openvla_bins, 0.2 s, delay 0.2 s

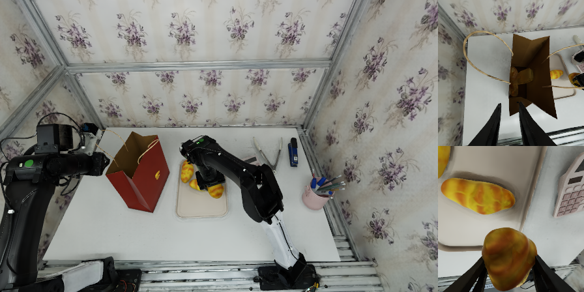R -18 161 865, 20 61 77, 95 -30 0, 60. L -375 50 690, 8 2 100, 99 8 -8, 25. Camera 862, 0 -66 -75

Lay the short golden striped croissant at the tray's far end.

118 111 149 130 92 85 122 128 128 128 128 128 128 66
